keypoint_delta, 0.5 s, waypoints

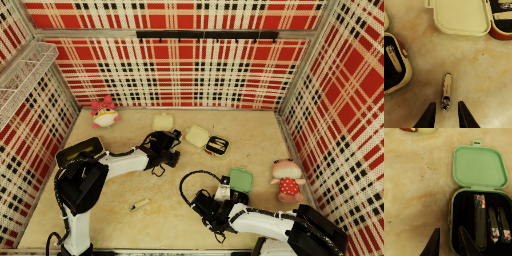R 125 836 333, 21 73 66, 96 -3 -26, 23. L -73 829 536, 31 78 54, 87 0 -50, 26. Camera 883, 1 76 64, 100 -1 0

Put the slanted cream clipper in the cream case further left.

R501494502516488510506490507 L500503501504499499496499504
